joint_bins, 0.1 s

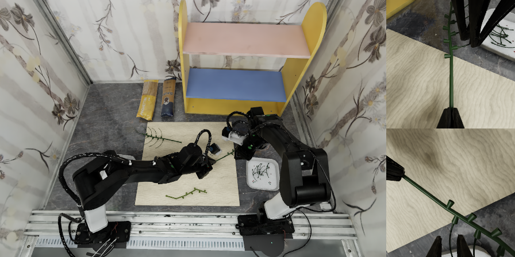R joints 3 89 59 -59 -20 -51, 256 -232 75, -2 34 -94, 80 -55 -22, 16. L joints -58 109 56 17 5 4, 242 -127 59, 33 -73 -59, -92 -40 -1, 4. Camera -123 -50 894, 54 0 -84, -4 -100 -3

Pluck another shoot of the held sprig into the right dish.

127 129 127 128 127 128 46 128 128 128 128 128 128 0
